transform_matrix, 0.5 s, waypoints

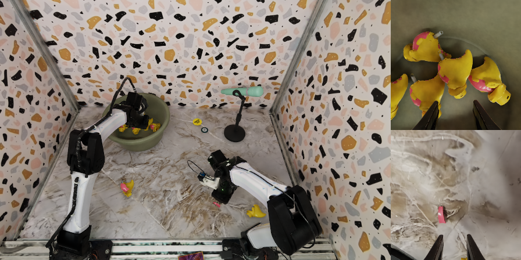R 180 -215 48, 0 0 -100, 83 -56 0, 28. L 567 164 69, 50 -10 -86, -20 -98 0, 41. Camera -161 -72 876, 65 -4 -76, -2 -100 3
right matrix: 0.558 0.830 -0.004 0.180 0.830 -0.558 -0.003 -0.215 -0.005 -0.002 -1.000 0.048; gripper: 0.028
left matrix: 0.846 -0.196 0.497 0.567 -0.169 -0.981 -0.098 0.164 0.506 -0.001 -0.862 0.069; gripper: 0.041

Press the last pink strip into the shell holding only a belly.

right matrix: 0.549 0.836 -0.005 0.169 0.836 -0.549 -0.003 -0.197 -0.005 -0.002 -1.000 0.016; gripper: 0.029
left matrix: 0.850 -0.196 0.489 0.529 -0.171 -0.981 -0.095 0.169 0.498 -0.003 -0.867 0.166
